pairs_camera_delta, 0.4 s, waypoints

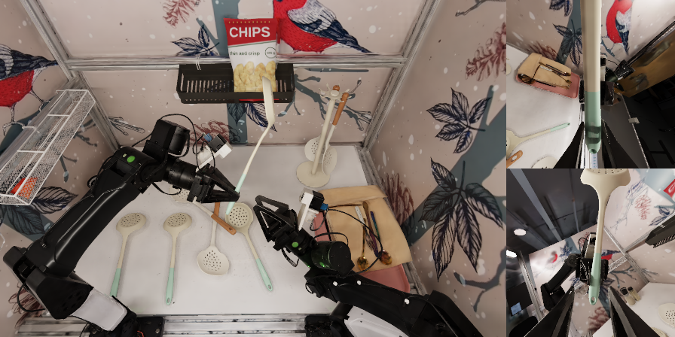R 16 82 583, -71 -69 -16, 9 -31 95, 46. L -46 59 591, 92 38 9, -1 27 -96, 19. Camera 874, 0 -64 -77

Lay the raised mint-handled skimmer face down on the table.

R: position x=+0 y=+0 z=+0 grip=+1 | L: position x=+3 y=-4 z=-13 rotation rx=+2.0 ry=+3.4 rz=-0.7 grip=-19
